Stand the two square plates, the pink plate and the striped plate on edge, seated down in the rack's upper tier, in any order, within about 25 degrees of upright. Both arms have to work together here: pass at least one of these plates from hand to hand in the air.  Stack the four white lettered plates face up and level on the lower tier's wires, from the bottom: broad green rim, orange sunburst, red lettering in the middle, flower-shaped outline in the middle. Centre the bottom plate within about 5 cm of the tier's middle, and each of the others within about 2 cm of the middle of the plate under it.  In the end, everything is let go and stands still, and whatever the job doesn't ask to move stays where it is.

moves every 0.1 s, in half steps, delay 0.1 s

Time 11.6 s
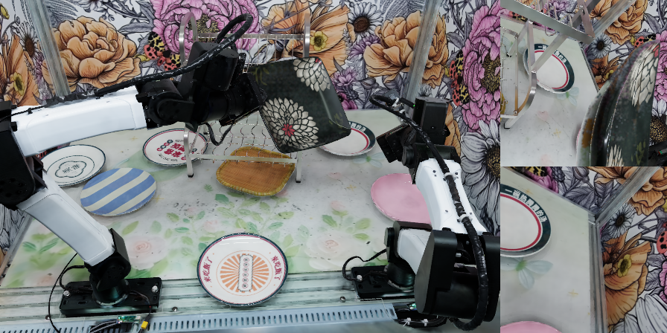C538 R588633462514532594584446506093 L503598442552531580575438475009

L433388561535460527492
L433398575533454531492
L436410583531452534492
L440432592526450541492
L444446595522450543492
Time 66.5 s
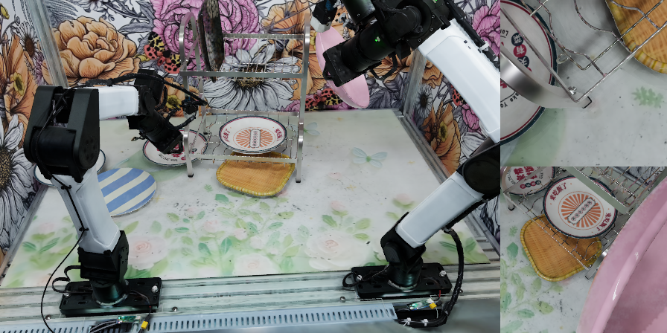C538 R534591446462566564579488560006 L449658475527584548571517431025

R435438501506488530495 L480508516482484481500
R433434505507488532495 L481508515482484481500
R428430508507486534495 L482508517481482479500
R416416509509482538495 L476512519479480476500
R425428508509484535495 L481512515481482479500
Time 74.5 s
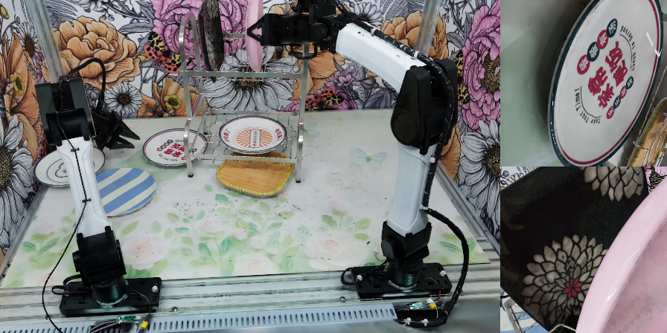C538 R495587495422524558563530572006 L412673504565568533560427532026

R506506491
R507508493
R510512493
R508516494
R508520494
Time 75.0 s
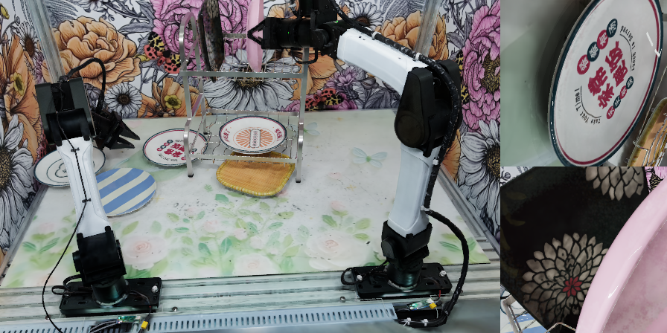C538 R496588494422522559563529573006 L412673504565568533560427532026

R508522497
R508526497
R506530498
R506534498
R504538499494502499495
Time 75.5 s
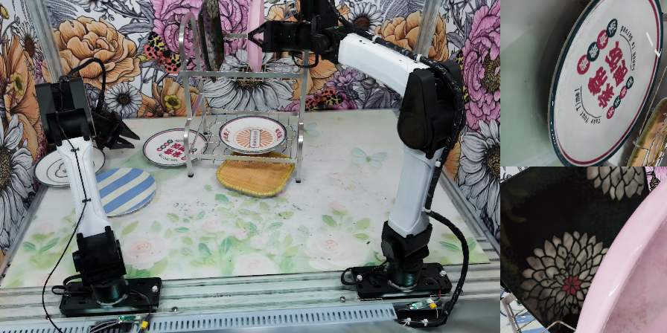C538 R496589494422519559562527573006 L412673504565568533560427532026

R500500500500500500495
R500500500
hold
hold
hold
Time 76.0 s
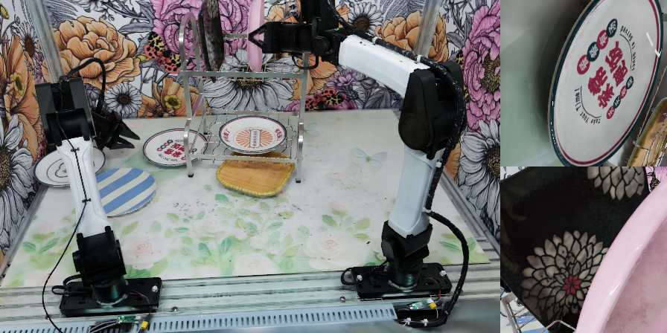C538 R496589494422519559562527574006 L412673504565568533560427532026

hold
hold
R500500500501500502514 L500520507502500503500
R501500502501500502511 L502538513505500504500
R501500502501500502516 L507564514
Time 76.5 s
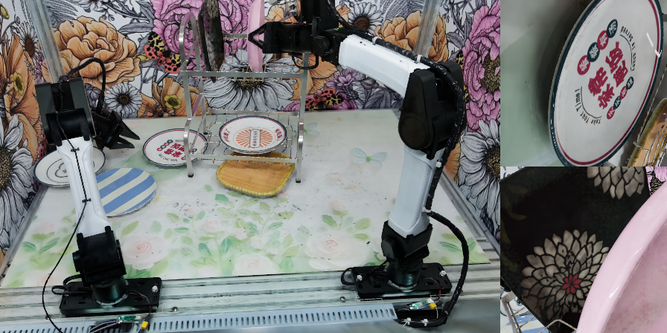C538 R496589494422518559562527574016 L411673505565568535561427530026

R500504500500500500508 L517586510
R511506488497500499505 L526596509494500499500
R523504477 L534598511492498496500
R536502468 L547592512489500495500
R544498458 L552584508487500495500
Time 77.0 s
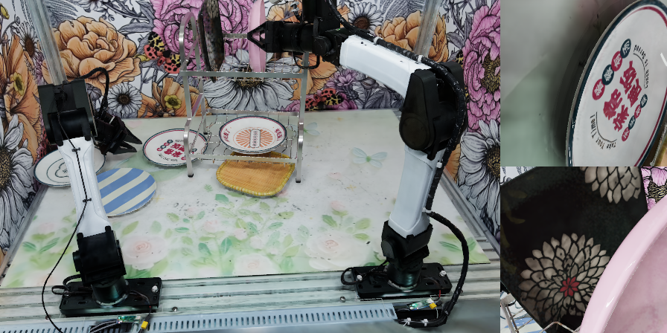C538 R498589494422518560562527573024 L413680507563568538562427528026

R544494455 L550570509488500496500
R538500457495496496500 L546564507489500495500
R533510463494496495500 L536560499489500495473
R526520467491496494500 L528560491487500495473
R523526470489496495500 L521556488487500495491
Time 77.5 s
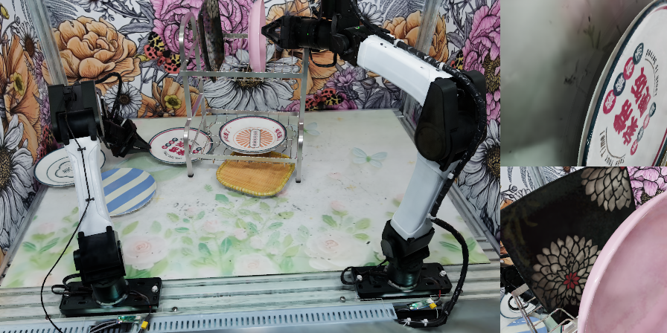C538 R506583488422515561563525574024 L419683511563568537562427527007

R520524472491496497500 L518556488487500495500
R519522475492498496500 L518556488487500495500
R517518476493498497500 L517556486487500495500
R511516480493498497500 L516552484487500495496
R506520484493498497500 L515546483486500497496
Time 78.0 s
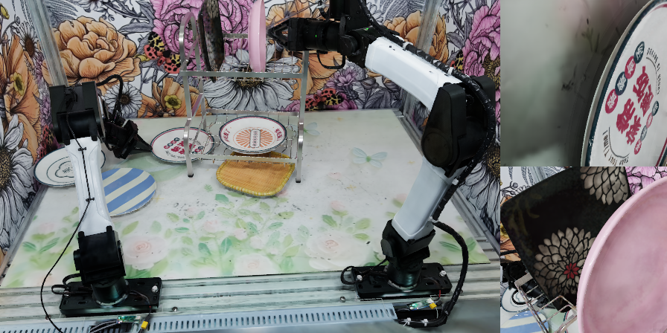C538 R509584486422516561563526574024 L419684512565566538561425526005

R503522486492498496500 L507530478483500500496
R503522486492498496500 L499520474481500501496
R501522487492498496500 L491512472482500502496
R501520487493498497500 L485506471482500502496
R502516489493498497500 L472506470484500501496
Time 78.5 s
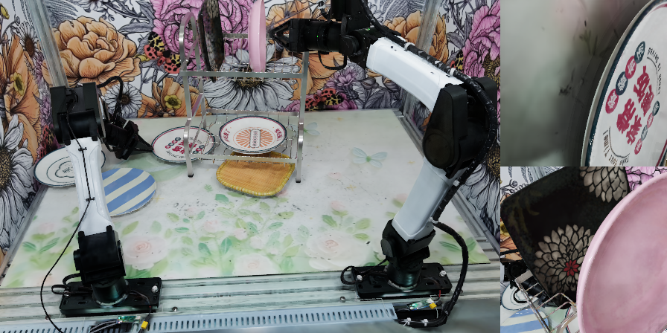C538 R510584485422517561563526573024 L420684512566565538560424526005

R502512492 L460506470484500501496
R499504496 L447508469486500500496
L430508466486498500496
L424496467486496500496
L424488467484494501496
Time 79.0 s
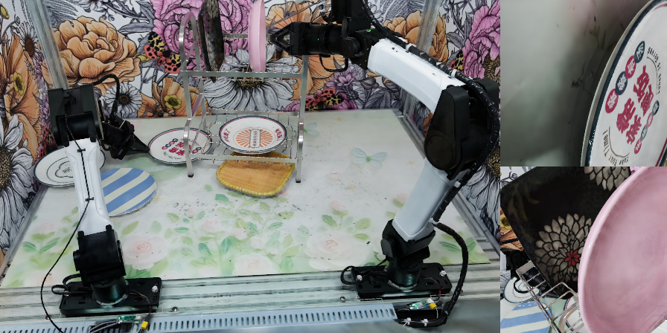C538 R510586484422519560563527573024 L416684510568565535560424525005

L441488470485494503496
L454478476489494502496
L468472481492498503496
L471466486494498502496
L472466490
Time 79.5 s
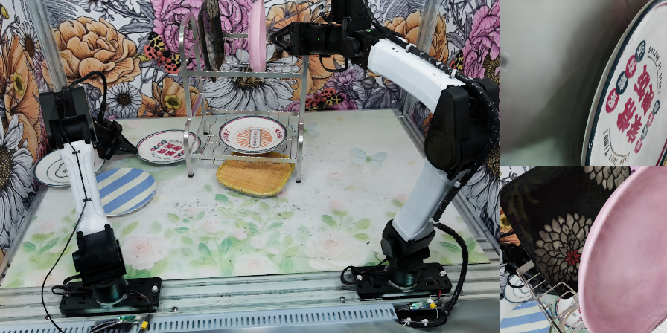C538 R510586484422519559562527573024 L409683508566568532560426531005

L474462494
L474460498506498501496
L477456501507498500496
L476452504510498500496
L475448505510498500496
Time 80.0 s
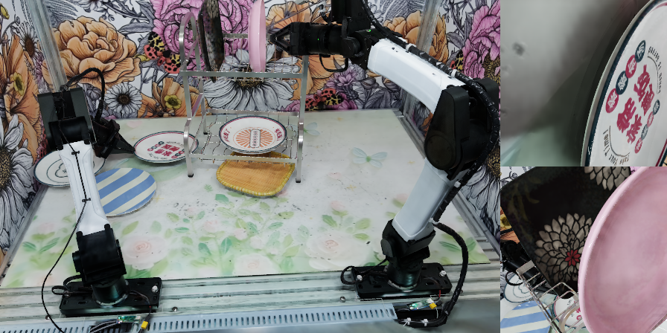C538 R510586484422519559562527573024 L407682506565569530561428534005

L477450506510498500496
L481452508512500499496
L484454509513500498496
L485454510513500498496
L485456510513500498496
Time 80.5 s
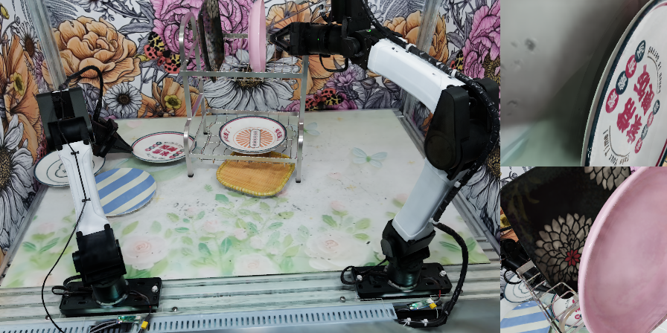C538 R510586484422519559562527573024 L406681506564571529562430535005

L488458511513500498496
L494464509512500496496
L503472505508502494496
L509474506507502495496
L509476506507500495496
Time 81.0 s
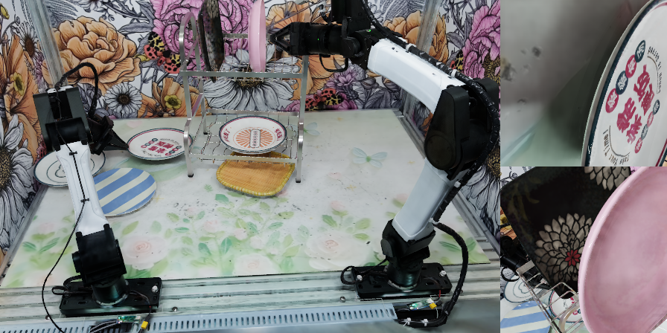C538 R510586484422519559562527573024 L403679506564570532562429533005

L506482505
L505486504
L504488502
L503490501
L502492499
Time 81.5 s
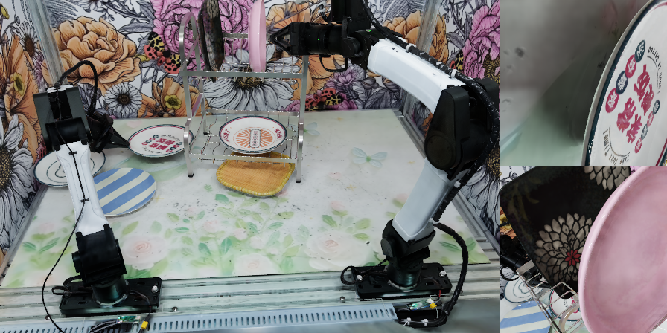C538 R510586484422519559562527573024 L404677507565568533561427532005

hold
L502504499
L500506500
L499506498
L499504498
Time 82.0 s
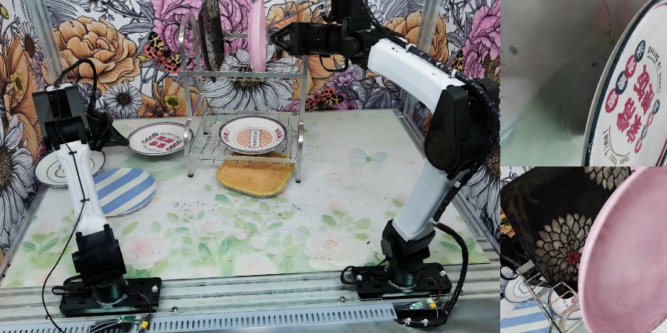C538 R510586484422519559562527573024 L404676507565568534560427532005

L500504500
L500504500
L500504500
L499504498
L500504500
L500504500
L500504500
L499504498
L488492486
L479480473498498504496
L466456451497494507496
L451430429498490508496
L443406413501486512496
L443396406500486514496
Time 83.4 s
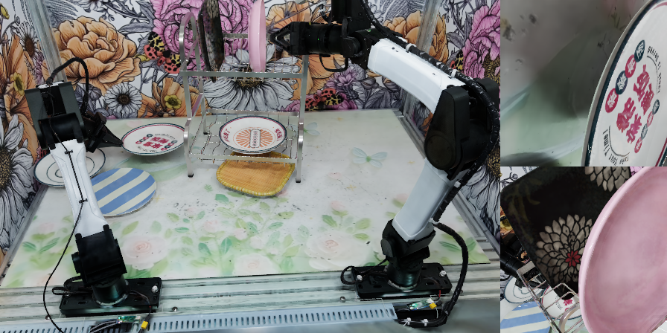C538 R510586484422519560562527573024 L400670500564569535559427536005

L460406404497488514496
L476422405495490511496
L497432397491492508496
L510432394490492507496
L530430392488490508496
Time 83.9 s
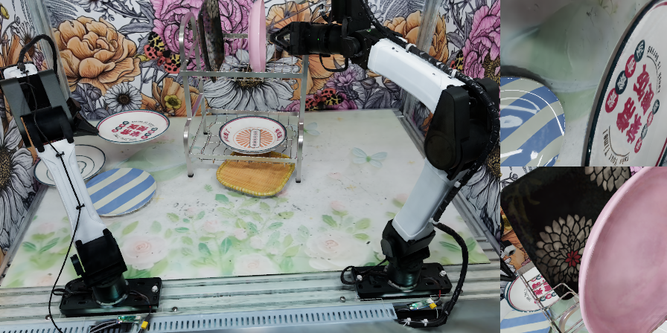C538 R510586484422519560562527573024 L394649481556571543558430541005

L546428393488490508496
L557442407486490507496
L559458423485490506496
L556476437483490504496
L563490447482492505496
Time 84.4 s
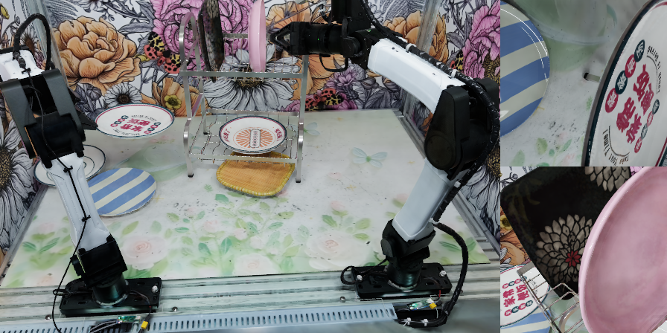C538 R510586484422519560562527573024 L404635465551574545559433545005

L568492454482490505496
L567490459483488507496
L568492468486486507496
L566496476487484509496
L565502485490484510496
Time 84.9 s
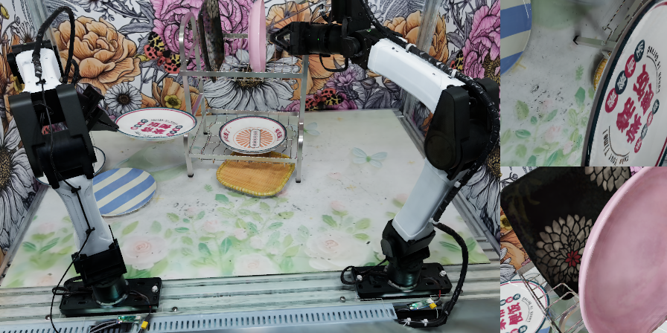C538 R510586484422519560562527573024 L421630455549577541558436551005

L562506499491482511496
L560506510492478510496
L560506520495476511496
L558508531500474510496
L557508541502470511496
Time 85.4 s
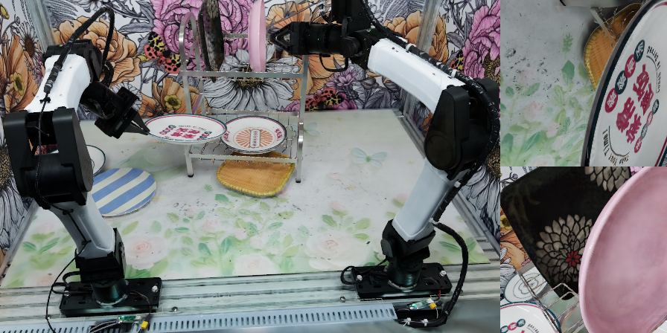C538 R510586484422519560562527573024 L442630451546581536558441557005

L557506551505470511496
L531502552510472510496
L528502561513470508496
L533506569514468510496
L549506575517468510496
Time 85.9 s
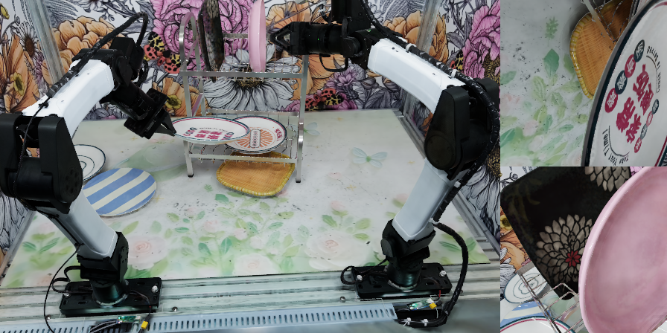C538 R510586484422519560562527573024 L454631453543582538554443562005

L540504569516472509496
L534508581517468508496
L535510590517464508496
L546514599520462508496
L536504587520468508496
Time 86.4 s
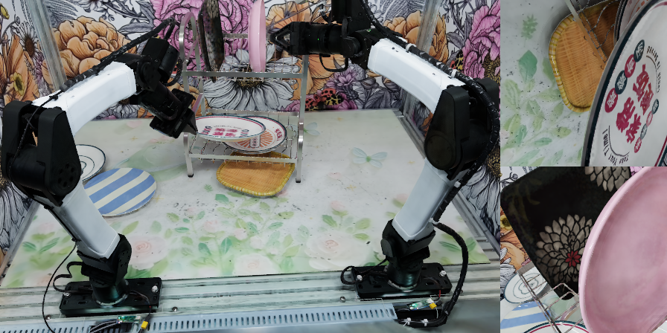C538 R510586484422519560562527573024 L466635458537583541549445567005

L531496595526464506496
L531490605531462506496
L538490615533460506496
L544496620532460505496
L542498621534458503496
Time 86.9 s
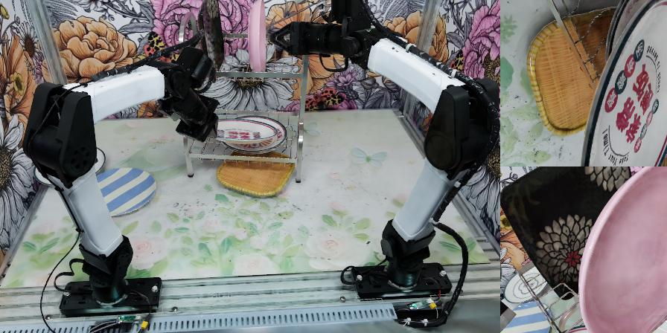C538 R510586484422519560562527573024 L477643468528584546542446573005

L524486605534464503496
L519486598534466503496
L519486594534468503496
L524490595534470503496
L525496589531472503496
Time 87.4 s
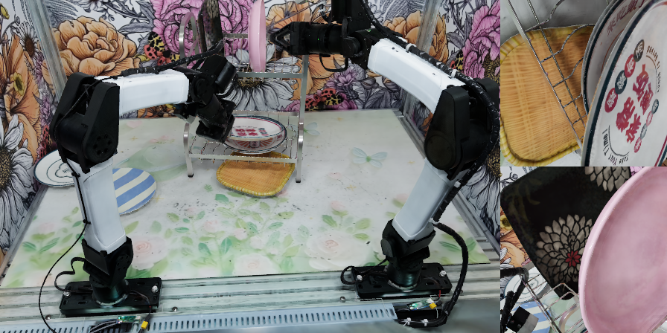C538 R510586484422519560562527573024 L482648476521583552534444575005

L513486576528476502496
L510482571528478502496
L509478566528480502496
L508478565529482504496
L508482560527484503496
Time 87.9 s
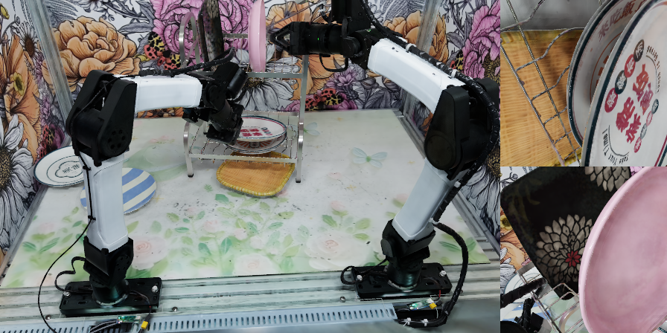C538 R510586484422519560562527573024 L486653482517581555530442576005

L506484559527484503496
L505482557525484505496
L506484554525484505496
L506486554525484505496
L503480554525486505496
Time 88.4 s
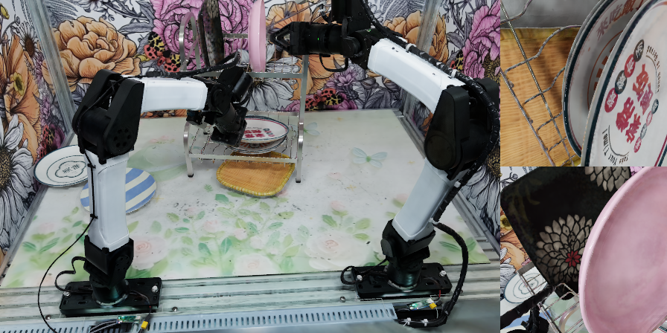C538 R510586484422519560562527573024 L488655483516581556529442576005

L502482552525486505496
L501484550523486506496
L501482550523486506496
L498482547522486504496
L498478547522486504496
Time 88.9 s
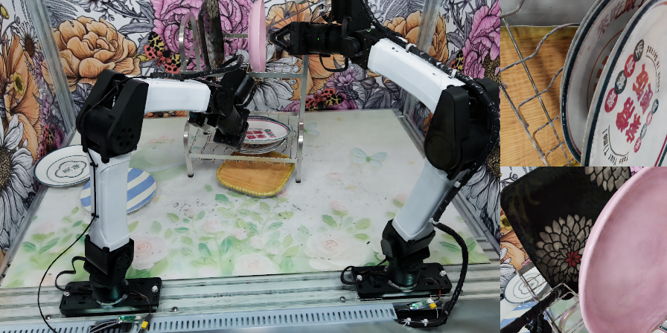C538 R510586484422519560562527573024 L489657484516581557529441576005

L498474547524486503496
L498474547525486505496
L497474546523488506496
L495476542522488504496
L492478535518490505496
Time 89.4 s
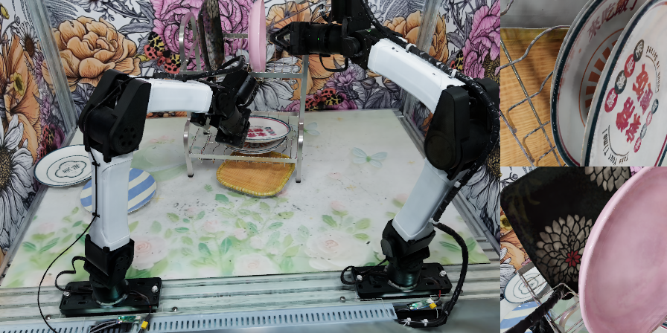C538 R510586484422519560562527573024 L489656486515579560527439574005

L490482524512492504496
L490490514508494504496
L492498506
L493504500
L496506498
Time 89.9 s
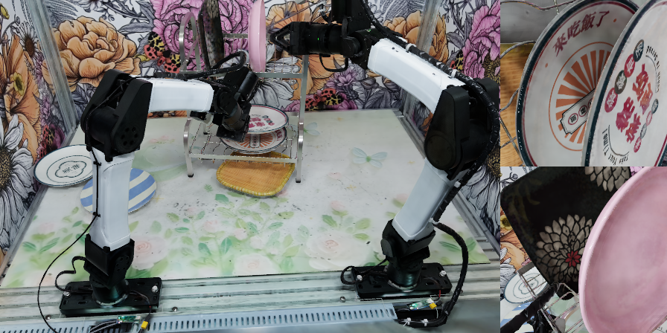C538 R510586484422519560562527573024 L489653490511574566525434570005

L498506497
L499506496
L499506496
L499506496
L499506496
L499506496
L499506496
L499506496
L499506496
L499506496
L499506496
L499506496
L502514499500502500496
L504522502502504499496
L503532505
L506532508
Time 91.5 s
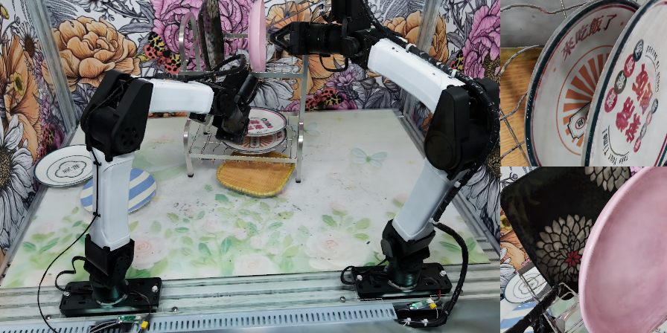C538 R510586484422519560562527573024 L488656490510575565526435571005

L506528508502504496496
L506524508
L507512507504502495514
L506508505502502496509
L505506504501502497506
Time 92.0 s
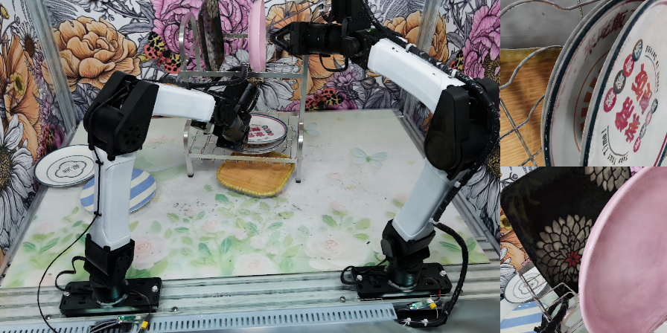C538 R510586484422519560562527573024 L489661490511575566527434570011

L503510501
L503510501
L503510501
L502510499
L500508500499500498509
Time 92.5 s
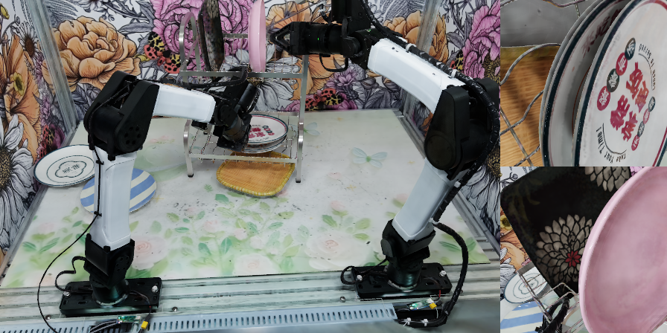C538 R510586484422519560562527573024 L489661490512574566527434570013

L500504500500500500509
L498502501500500500505
L495506496
L493508493495500503500
L493510493495500503500
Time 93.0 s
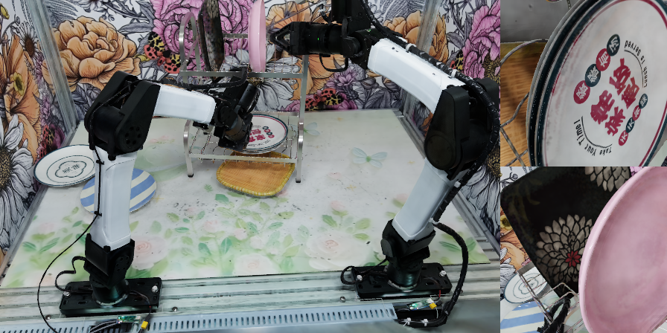C538 R510586484422519560562527573024 L490660491514573567526432568022

L491508480495500503500
L488506469
L486498459495498503500
L488476455
L488440450502498499500
L490420444
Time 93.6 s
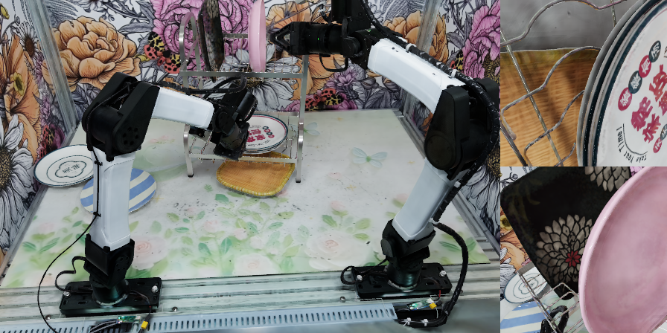C538 R510586484422519560562527573024 L487664485512577563529437572022

R498512494502504492500 L475416439505506507500
R496524491502508482500 L457424435504514517500
R499524491500508483500 L459452451502512518500
R491536477501510473500 L449468465504520527500
R490542468504512463500 L439482474504526534500
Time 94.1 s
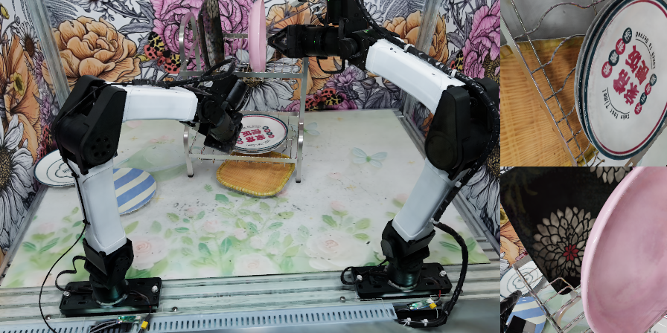C538 R508589483425524561566523572024 L483651476514575564537436567022

R480548453504514453500 L421492477504534541500
R484548448508516448500 L413488482505536543500
R490548454510518447500 L416490487508540543500
R496552462511518446500 L424496489506544544500
R498560472510520444500 L427500492505544543500
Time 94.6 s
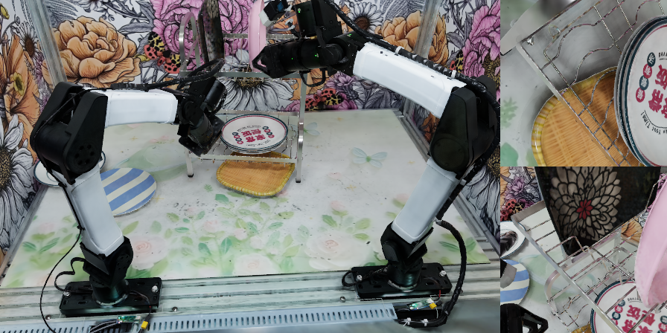C538 R500597473434539564571504571024 L468653473506578563562448559022

R495566479509520443500 L429498496507544542500
R490578490506520442506 L431496499508544540500
R491586494506518442506 L432494500509546542500
R493588497508518441500 L432492503509546542500
R493584497509518443500 L433492505511546541500
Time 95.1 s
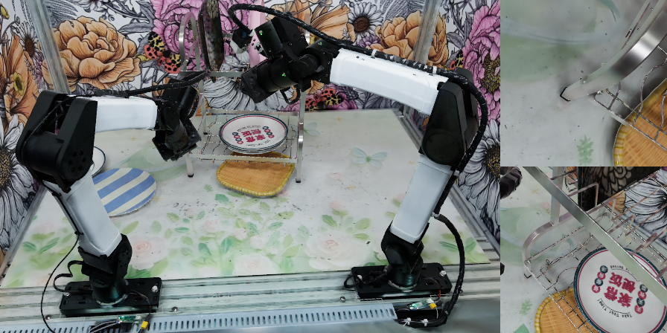C538 R493612467455556570571475566029 L450658472499580560587471540022

R492582498512516443500 L433492505511546541500
R493580500512516443500 L434492507511546541500
R496582501512516443505 L435490508512546543505
R496582501512516443505 L436490510512546543505
R497582499514516442500 L438488509512546543500
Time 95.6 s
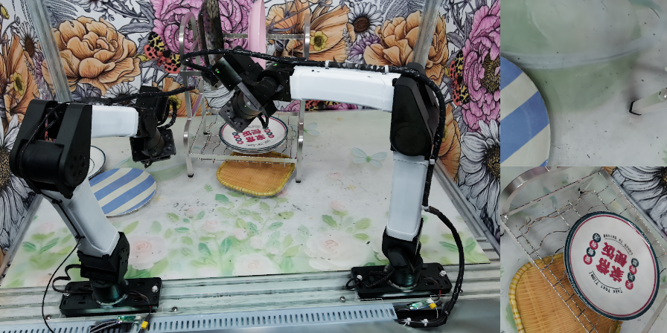C538 R487628466476563574564453560032 L435662472494579561598493520025

R499582498515514444500 L439486510512544543500
R509556499512512458500 L462480512513534530500
R512554499513512459500 L462480512513534530500
R508556502515512458500 L457480512513536533500
R506546501512510465500 L461480510514528527500
